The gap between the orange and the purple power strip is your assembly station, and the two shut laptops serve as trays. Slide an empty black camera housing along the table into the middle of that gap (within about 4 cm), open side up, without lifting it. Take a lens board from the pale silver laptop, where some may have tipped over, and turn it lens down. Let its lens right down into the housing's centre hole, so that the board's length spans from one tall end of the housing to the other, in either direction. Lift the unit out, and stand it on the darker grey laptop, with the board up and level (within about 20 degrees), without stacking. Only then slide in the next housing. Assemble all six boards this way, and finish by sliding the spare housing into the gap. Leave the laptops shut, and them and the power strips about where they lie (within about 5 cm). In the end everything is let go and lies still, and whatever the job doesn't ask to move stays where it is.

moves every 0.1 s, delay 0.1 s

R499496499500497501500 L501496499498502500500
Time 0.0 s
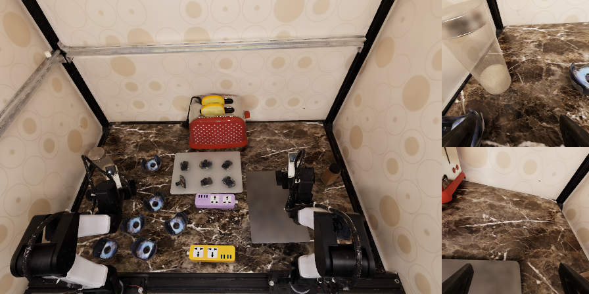C552 R565699380512536593598479496093 L387707372470543585595516526093

R497492497500495501500 L503491498496504501500
R492483494500489502500 L506480495492507502500
R486474491501483504500 L509469495490511503500
R478472487500478505500 L516470491486514504500
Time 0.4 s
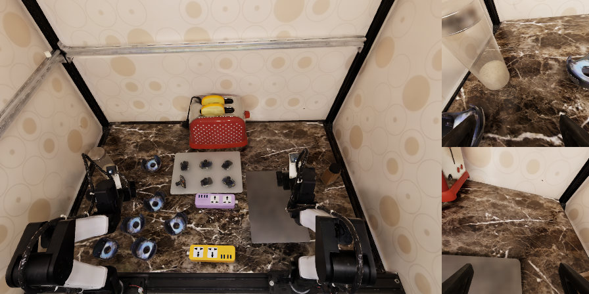C552 R564698379507537593598480501093 L389705370473547584596518521093

R470475485499474506500 L522482484481517505500
R461480482498471506500 L530503475476518505500
R457485479497470506500 L536514470474519506500
R456486477497469507500 L540516468474519506500
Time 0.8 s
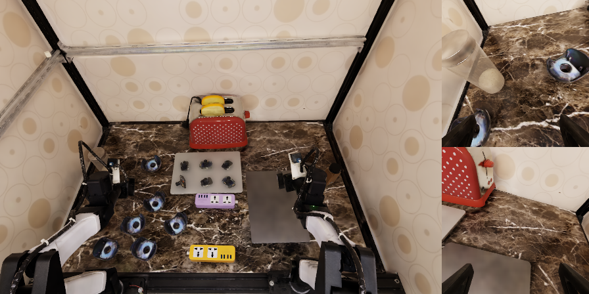C552 R559690375488536593597484518093 L393696368481555581597523508093

R456485476498470507500 L539512469476519506500
R457482476499470507500 L537506470478518505500
R457481475500470507500 L536504470479517505500
R457480475500470507500 L536504470480517505500
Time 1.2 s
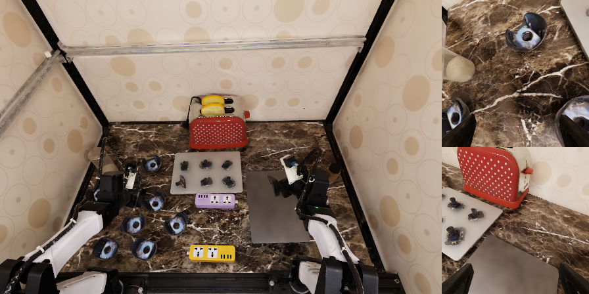C552 R546687367459537583588492547093 L408702359494575566594527478093

R458480474500470507500 L536504469480517505500
R460480474500471507500 L535505469479517505500
R461480474500472507500 L534507469478516506500
R467483477500477506500 L534507469478516506500
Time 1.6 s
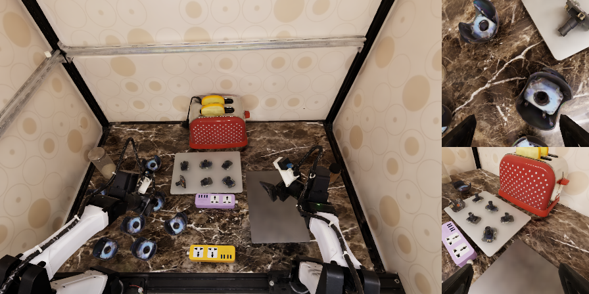C552 R536684361437535570574498568093 L420703351501586551586525456093

R473486481500481505500 L533507468478516506500
R483490487500487504500 L533506467479516505500
R489491491501491503500 L532505467479516505500
R492492495501494502500 L531505468479515505500
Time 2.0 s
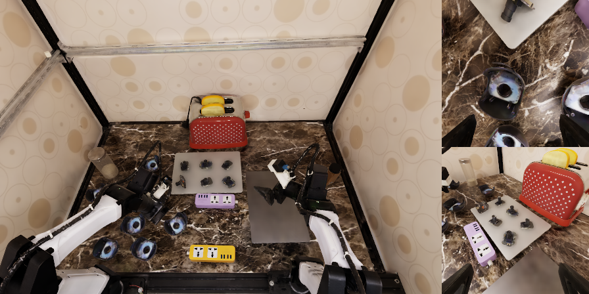C552 R530681357426532559563501578093 L431706344503594535576520439093

R494493497501496501500 L527503471481513505500
R495493498501497501500 L521502475484511504500
R495493498501497501500 L516501478486509503500
R496493498501497501500 L513500481488508503500
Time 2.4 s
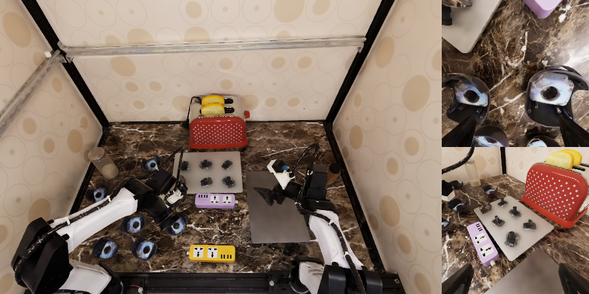C552 R529681356425532557561501579093 L442708335503599516564510424093

R497495499 L512499484490507503500
R498497499 L511499486491506502500
L509498488492505502500
L506498490493503501500
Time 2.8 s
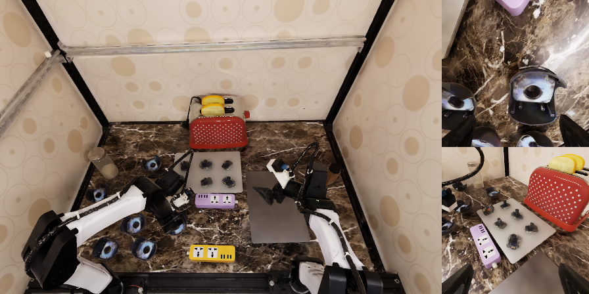C552 R528679356423531556559501581093 L446709332501600508559506419093

L505498491494503502500
L506498490494503502500
L507498490493504502500
L506497491494503501500
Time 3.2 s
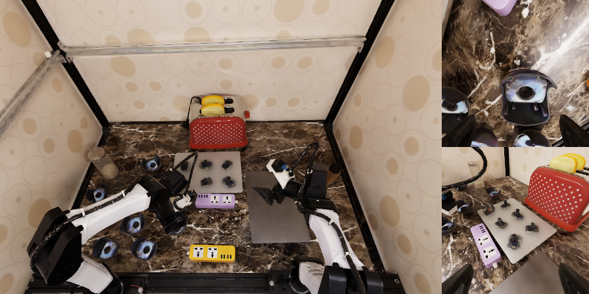C552 R528679356423531556559501581093 L448709330500600504556503417093

L503497493495502501500
L501496494497502501500
L500497495497501501500
L500497496497501501500
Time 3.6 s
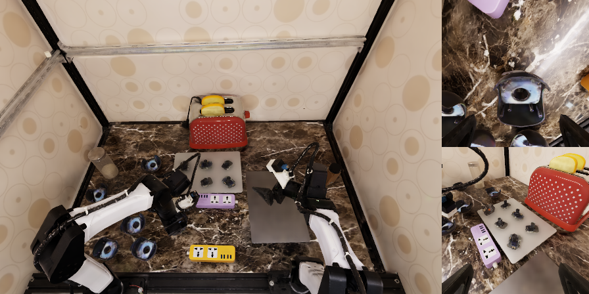C552 R528679356423531556559501581093 L449709330500600502555501416093

L500497496
L500497497
L500498497
L500499497
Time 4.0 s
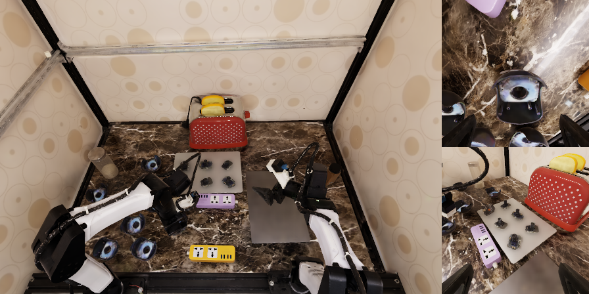C552 R528679356423531556559501581093 L449709329500600500554500416093

L500500499
hold
hold
hold
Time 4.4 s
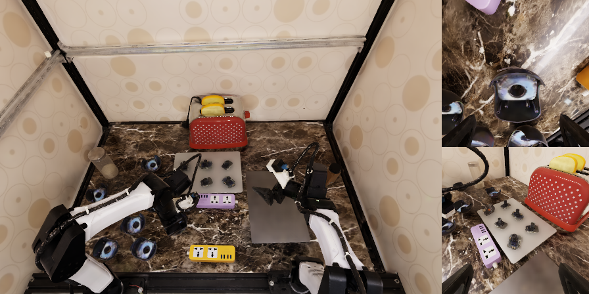C552 R528679356423531556559501581093 L449709328499600499554499416093

hold
L501505501501500499494
L501510501501500499494
L501519500
L500526498500499500500
L499527498
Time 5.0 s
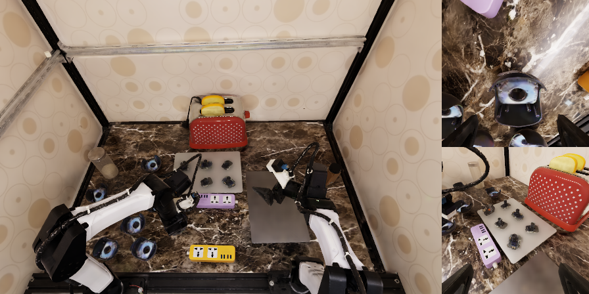C552 R528679356423531556559501581093 L450711329500600499554500416088

L500523499
L502519500
L501517500
L500516499
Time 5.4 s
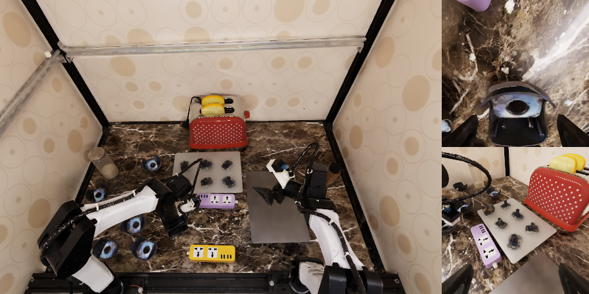C552 R528679356423531556559501581093 L450717328500600499554499416088

L499515499
L499514498
L499514498
L498512498
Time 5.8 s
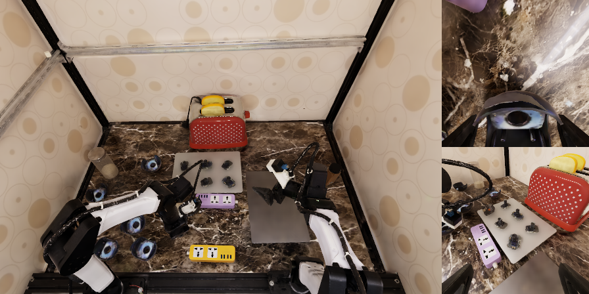C552 R528679356423531556559501581093 L450720329500600500554500416088

L498510497
L498507497
L497506497
L497506496
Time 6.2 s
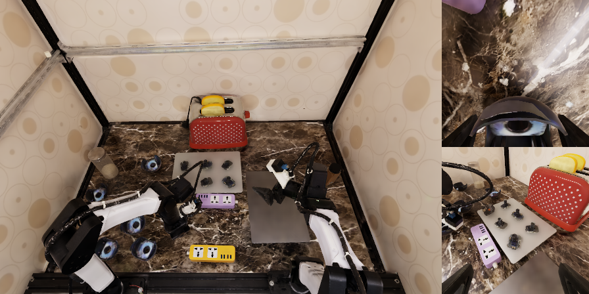C552 R528679356423531556559501581093 L450721329501600500554500416088

L497506496
L497505496
L499503498
hold
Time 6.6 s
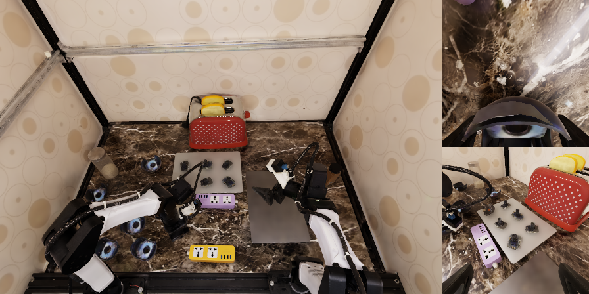C552 R528679356423531556559501581093 L450722328500600499554499416088

hold
hold
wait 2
L499500500499500501495
L499500500499500501495
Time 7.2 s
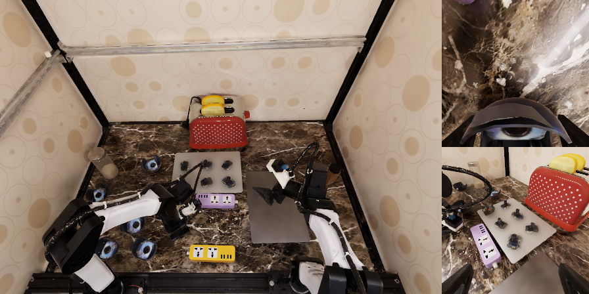C552 R528679356423531556559501581093 L450723328500600499554499416086

L499499500500500501494
L500498501500500500494
L501497502501500500494
L501497502501500500494
